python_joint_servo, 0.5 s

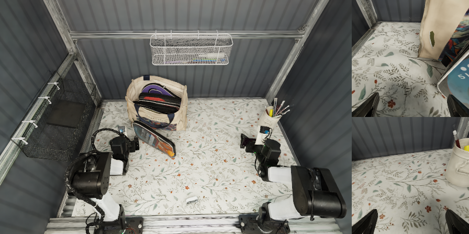R joints -7 84 18 48 -7 4, 376 -331 110, 95 0 -32, -4 -99 -11, 91. L joints 0 98 27 46 -7 0, 409 326 62, 89 12 -43, 11 -99 -5, 91. Camera -118 63 893, 63 -1 -78, -2 -100 -1
right.servo_j([-0.117, 1.471, 0.318, 0.834, -0.115, 0.074])
right.gripper.move(0.091)
left.servo_j([0.005, 1.713, 0.463, 0.800, -0.116, 0.001])
left.gripper.move(0.091)

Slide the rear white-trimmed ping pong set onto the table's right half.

right.servo_j([0.018, 1.253, 0.340, 0.542, -0.065, 0.040])
right.gripper.move(0.056)
